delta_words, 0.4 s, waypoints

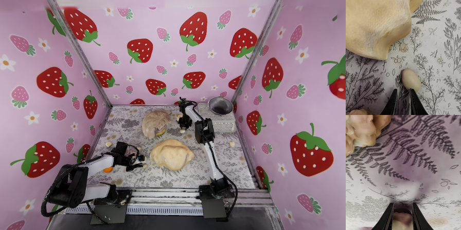R 70 883 595, -10 99 -8, 97 8 -23, 28. L -233 875 303, 62 78 9, 8 6 -100, 19. Camera 899, -2 77 64, 100 2 0

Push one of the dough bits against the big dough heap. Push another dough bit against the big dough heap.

R left 14 up 15 near 54 tipnear 10 cw 2 close 1 L right 33 up 1 away 5 tipaway 1 ccw 6 tipright 5 close 1
